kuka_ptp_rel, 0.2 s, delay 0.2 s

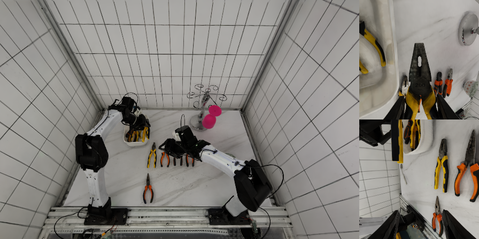R joints 38 90 60 -13 -29 59, 284 22 171, 21 78 -59, -3 -60 -80, 61. L joints -10 120 108 -59 28 -23, 457 151 149, 20 -51 -84, 9 -84 54, 41. Camera -116 -55 899, 65 0 -76, 0 -100 0

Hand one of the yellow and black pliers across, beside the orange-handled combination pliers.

R: PTP_REL {A1 -2.35, A2 0.14, A3 -3.41, A4 9.55, A5 -3.08, A6 4.80}
R: GRIP(68.0)
L: PTP_REL {A1 -0.28, A2 -2.20, A3 -5.87, A4 7.36, A5 6.09, A6 -4.70}
L: GRIP(0.0)
